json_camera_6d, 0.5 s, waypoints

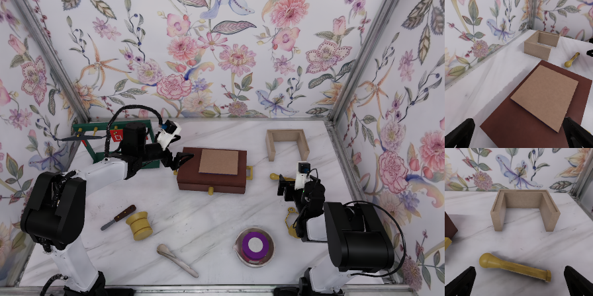R 257 104 934, -1 -53 84, 100 -2 -1, 94. L -135 -4 917, 78 -15 61, 55 64 -54, 94. Camera 865, 0 -64 -77
{"right": {"position": [0.257, 0.104, 0.934], "rotation": [-0.023, -0.845, -0.535, 1.000, -0.023, -0.006], "gripper": 0.094}, "left": {"position": [-0.135, -0.004, 0.917], "rotation": [0.306, -0.756, -0.578, 0.548, 0.637, -0.542], "gripper": 0.094}}

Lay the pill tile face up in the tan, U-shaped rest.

{"right": {"position": [0.257, 0.104, 0.934], "rotation": [-0.023, -0.845, -0.535, 1.000, -0.023, -0.006], "gripper": 0.094}, "left": {"position": [-0.026, 0.000, 0.962], "rotation": [0.382, -0.692, -0.613, 0.037, 0.674, -0.738], "gripper": 0.094}}
